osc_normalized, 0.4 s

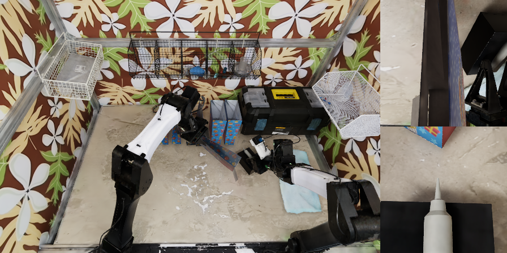R 363 -219 61, 62 35 -71, 49 -87 0, 52. L 362 -1 196, -9 -56 -83, 70 -63 35, 22. Camera -107 68 878, 62 -1 -78, -1 -100 0

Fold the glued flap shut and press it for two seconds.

[-0.100, -0.023, 0.218, -0.033, 0.001, 0.003, -0.09, 0.000, 0.000, 0.000, 0.000, 0.000, 0.000, 0.59]
